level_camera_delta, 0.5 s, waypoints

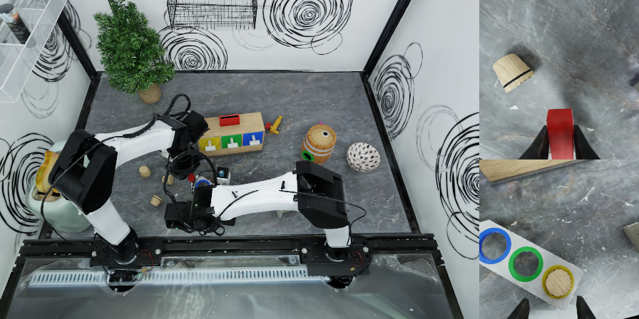R -40 797 319, 11 84 53, 98 -2 -18, 46. L -157 830 434, 3 100 -1, 63 -1 78, 23. Camera 881, 1 86 51, 100 -1 0

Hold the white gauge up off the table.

R500500500500500500501 L500508502500500501477
